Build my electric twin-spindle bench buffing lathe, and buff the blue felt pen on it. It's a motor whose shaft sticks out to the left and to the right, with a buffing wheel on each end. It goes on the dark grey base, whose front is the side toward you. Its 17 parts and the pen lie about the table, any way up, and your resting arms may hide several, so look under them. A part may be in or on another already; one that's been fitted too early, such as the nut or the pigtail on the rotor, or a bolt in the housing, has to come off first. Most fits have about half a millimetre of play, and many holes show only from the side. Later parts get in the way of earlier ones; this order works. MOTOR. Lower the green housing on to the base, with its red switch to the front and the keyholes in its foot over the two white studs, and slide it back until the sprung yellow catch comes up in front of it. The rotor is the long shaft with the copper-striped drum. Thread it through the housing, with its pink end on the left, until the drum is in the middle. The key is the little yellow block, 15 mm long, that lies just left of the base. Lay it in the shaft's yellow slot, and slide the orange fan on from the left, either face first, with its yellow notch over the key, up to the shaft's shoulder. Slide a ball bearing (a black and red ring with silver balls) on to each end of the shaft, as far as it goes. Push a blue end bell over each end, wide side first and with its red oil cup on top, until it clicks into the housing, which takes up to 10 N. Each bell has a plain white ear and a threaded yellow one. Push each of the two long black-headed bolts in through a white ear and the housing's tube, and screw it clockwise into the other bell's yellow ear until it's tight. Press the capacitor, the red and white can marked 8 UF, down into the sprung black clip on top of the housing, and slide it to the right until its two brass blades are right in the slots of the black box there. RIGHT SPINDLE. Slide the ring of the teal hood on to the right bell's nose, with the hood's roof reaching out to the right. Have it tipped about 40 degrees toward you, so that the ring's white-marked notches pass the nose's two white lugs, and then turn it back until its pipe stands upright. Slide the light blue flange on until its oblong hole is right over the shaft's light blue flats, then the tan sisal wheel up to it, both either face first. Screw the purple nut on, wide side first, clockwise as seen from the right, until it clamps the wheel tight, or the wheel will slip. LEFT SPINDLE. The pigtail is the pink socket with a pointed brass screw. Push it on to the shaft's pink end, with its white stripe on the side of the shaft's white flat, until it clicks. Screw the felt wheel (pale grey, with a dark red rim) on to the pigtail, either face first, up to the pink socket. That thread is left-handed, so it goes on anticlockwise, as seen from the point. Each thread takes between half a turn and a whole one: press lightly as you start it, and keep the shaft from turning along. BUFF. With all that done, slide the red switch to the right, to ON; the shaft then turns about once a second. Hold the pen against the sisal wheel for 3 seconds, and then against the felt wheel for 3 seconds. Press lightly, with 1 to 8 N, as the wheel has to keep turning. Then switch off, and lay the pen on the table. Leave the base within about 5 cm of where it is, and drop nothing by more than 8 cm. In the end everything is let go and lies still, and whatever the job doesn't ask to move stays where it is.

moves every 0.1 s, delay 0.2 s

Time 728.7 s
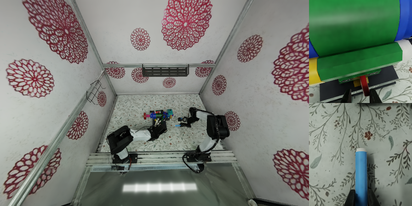C550 R561717353442582498498501600014 L507705350519560578598495480023

hold
hold
hold
hold
